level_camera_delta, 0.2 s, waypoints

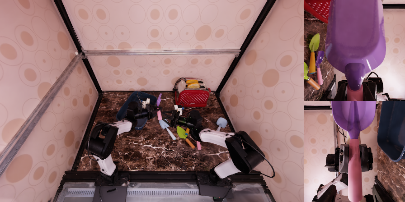R 78 671 434, -93 3 35, 2 100 -4, 53. L 50 674 488, 95 4 29, 4 -100 2, 19. Camera 905, 0 77 64, 100 0 0

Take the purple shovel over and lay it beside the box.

R543506480504508490499 L439499481506487511481
